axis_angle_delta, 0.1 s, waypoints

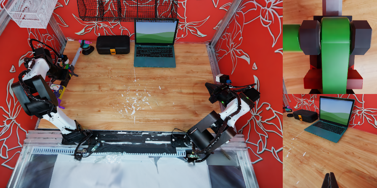R 250 -373 201, 82 50 -29, 52 -86 0, 0. L 346 432 95, 30 -6 -95, -17 -99 1, 33. Camera -154 -33 869, 46 0 -89, 2 -100 1

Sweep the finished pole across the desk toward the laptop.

right position: 0.0 0.0 0.0; rotation: 0.38 0.85 0.37 0.9
left position: 0.1 0.0 0.1; rotation: 0.40 -0.83 -0.38 0.2; gripper: 2.1
